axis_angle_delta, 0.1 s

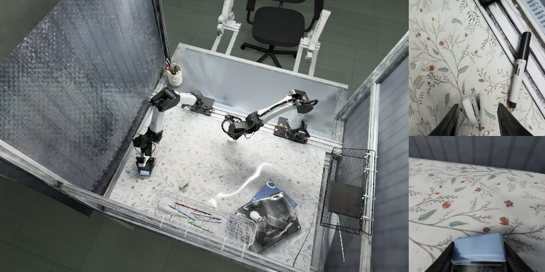R 515 -440 16, 89 24 -39, 26 -97 0, 57. L 138 -41 84, -21 -48 -85, -88 47 -5, 44. Camera 866 33 1448, -43 -14 -89, -32 95 0

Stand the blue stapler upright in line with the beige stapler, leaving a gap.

right position: -0.4 -0.3 -0.2; rotation: 0.32 -0.95 0.05 0.9; gripper: 5.3
left position: -3.1 0.4 -0.1; rotation: -0.34 0.18 -0.92 8.7; gripper: 4.3
